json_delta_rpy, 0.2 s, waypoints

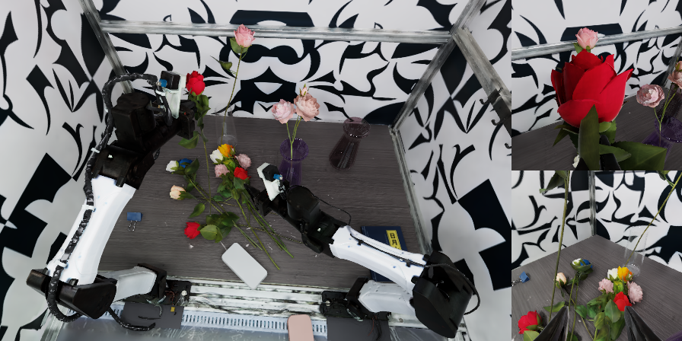R 269 22 256, 67 72 -18, 73 -68 -1, 49. L 374 180 440, 89 -40 -21, -41 -91 0, 3. Camera -121 -2 928, 54 3 -84, 6 -100 1

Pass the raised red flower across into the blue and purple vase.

{"right": {"position": {"x": 7.9, "y": 11.3, "z": 37.3}, "rotation": {"roll": 6.2, "pitch": -8.2, "yaw": 3.5}}, "left": {"position": {"x": -18.4, "y": -23.7, "z": 39.7}, "rotation": {"roll": 0.2, "pitch": -13.9, "yaw": -6.6}, "grip": 0.00}}
